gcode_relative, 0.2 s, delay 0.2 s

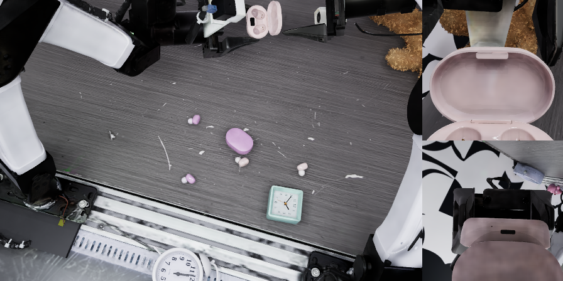R 390 -60 206, -18 94 -30, -84 -31 -45, 73. L 378 4 160, 44 -88 -14, -84 -35 -42, 56. Camera -96 -56 703, 38 11 -92, 28 -96 0

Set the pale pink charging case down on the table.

T1 G91 G1 X0.6 Y-1.1 Z-0.6 A0.0 B0.3 C-0.3 S74.3
T2 G91 G1 X0.0 Y0.1 Z0.3 A0.0 B0.0 C0.0 S14.9
